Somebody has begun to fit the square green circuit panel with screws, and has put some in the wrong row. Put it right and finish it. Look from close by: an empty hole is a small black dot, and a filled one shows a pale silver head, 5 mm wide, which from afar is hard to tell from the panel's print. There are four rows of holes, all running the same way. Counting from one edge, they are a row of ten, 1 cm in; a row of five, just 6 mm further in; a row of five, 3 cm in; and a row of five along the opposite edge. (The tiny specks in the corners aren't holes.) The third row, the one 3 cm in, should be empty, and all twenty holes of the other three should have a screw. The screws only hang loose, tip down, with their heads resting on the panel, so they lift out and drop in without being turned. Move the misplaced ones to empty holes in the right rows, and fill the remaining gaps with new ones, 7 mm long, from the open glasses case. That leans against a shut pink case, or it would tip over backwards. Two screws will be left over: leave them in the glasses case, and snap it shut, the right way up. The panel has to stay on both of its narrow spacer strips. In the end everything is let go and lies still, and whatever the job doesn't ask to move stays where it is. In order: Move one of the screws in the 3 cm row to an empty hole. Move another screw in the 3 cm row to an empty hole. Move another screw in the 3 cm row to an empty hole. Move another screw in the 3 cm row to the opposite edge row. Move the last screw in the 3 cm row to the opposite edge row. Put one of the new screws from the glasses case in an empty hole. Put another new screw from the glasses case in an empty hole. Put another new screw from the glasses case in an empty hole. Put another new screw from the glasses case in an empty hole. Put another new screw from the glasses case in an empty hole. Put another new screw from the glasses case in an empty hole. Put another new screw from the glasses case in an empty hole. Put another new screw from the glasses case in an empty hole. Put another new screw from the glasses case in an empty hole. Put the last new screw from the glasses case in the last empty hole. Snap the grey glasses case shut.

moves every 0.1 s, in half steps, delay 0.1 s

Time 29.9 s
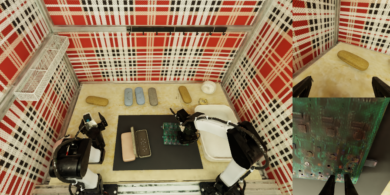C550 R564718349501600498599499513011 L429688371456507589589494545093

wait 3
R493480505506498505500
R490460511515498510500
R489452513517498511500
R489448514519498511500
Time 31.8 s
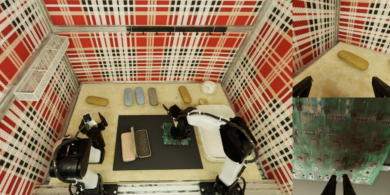C550 R555715353501600497599499510009 L429688371456507589589494545093

R485504499
R487502500
R489502499
R489502499
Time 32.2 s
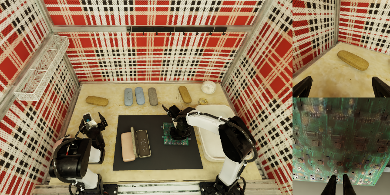C550 R555716353501600497600499510009 L429688371456507589589494545093

R490502497
R492500498
R496500498
R498500499
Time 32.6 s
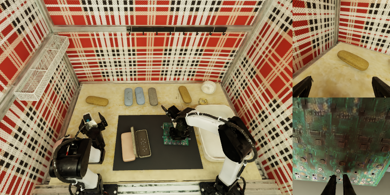C550 R554716353501600497599499510009 L429688371456507589589494545093

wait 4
R499506502
R496510505502500501500
R494516504
R497514501
R498512499
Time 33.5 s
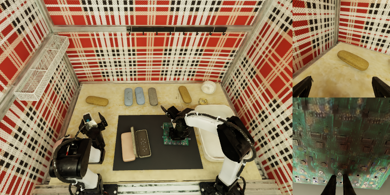C550 R553717353501600498599500510009 L429688371456507589589494545093

R500508500
hold
hold
hold
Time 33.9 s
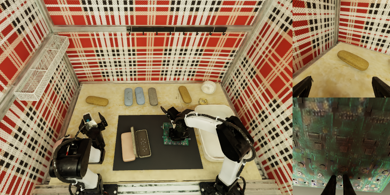C550 R553718353500600498599500510009 L429688371456507589589494545093

R499502502500500500495
R499502502500500500495
hold
hold
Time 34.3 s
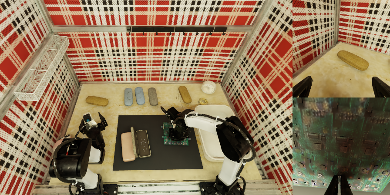C550 R553718353500600498599500510003 L429688371456507589589494545093

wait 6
R500480500504500502500
R499460502508500506500
R499452502510500507500
R500444500512500508500
R514448511510500507500
R527460518506500505500
R530470517
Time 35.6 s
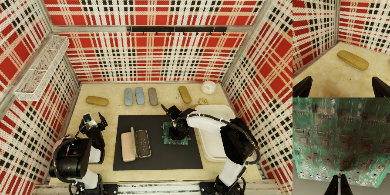C550 R553715354497600502599502510003 L429688371456507589589494545093

R528474502500498500500
R518474486497496496500
R512474484
R511476481
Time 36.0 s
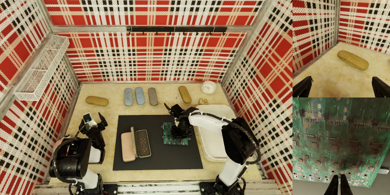C550 R556715355499600500600501509003 L429688371456507589589494545093

R510478480499498497500
R510480476
R510480476499498497500
R510482478
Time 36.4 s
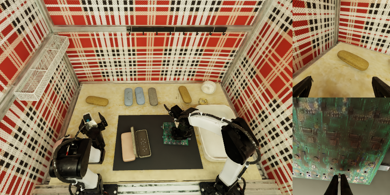C550 R557715352500600498599500510003 L429688371456507589589494545093

R509484482
R509482486
R506478492
R503474499505500503500
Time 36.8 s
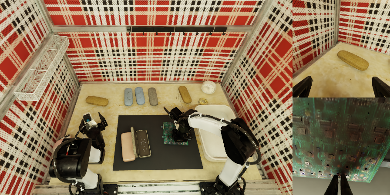C550 R557717350502600496599499511003 L429688371456507589589494545093

R502474501507500503500
R502474501507500503500
R503478499
R504488497
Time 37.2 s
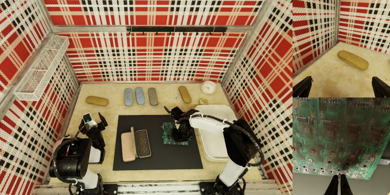C550 R557713350499600499599501511003 L429688371456507589589494545093

R504498495
R505504494
R504502497
R503502499
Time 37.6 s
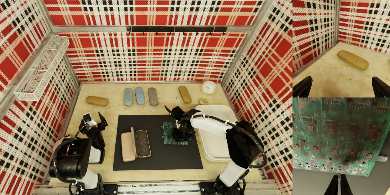C550 R557713350499600499599501511003 L429688371456507589589494545093

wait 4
R498508499
R496512498
R495518497
R494520499
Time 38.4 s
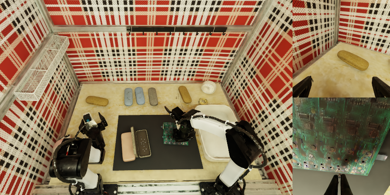C550 R558714349501600498599499511003 L429688371456507589589494545093

R496518500
R496518503
R496516503
R496514503
